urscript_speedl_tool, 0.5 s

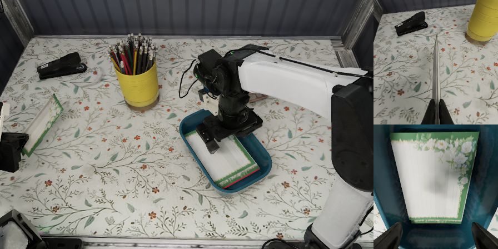R 88 609 379, 1 100 -1, 87 -1 49, 89. L -391 568 366, 19 55 81, 97 1 -23, 4. Camera 704, -1 82 58, 100 2 0

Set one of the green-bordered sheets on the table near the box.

speedl(in_tool([0.000, -0.001, -0.001, -0.01, 0.00, -0.01]), a=5) # right
rq_move(0) # right
speedl(in_tool([-0.001, -0.007, 0.000, 0.00, -0.01, -0.01]), a=5) # left
rq_move(255) # left
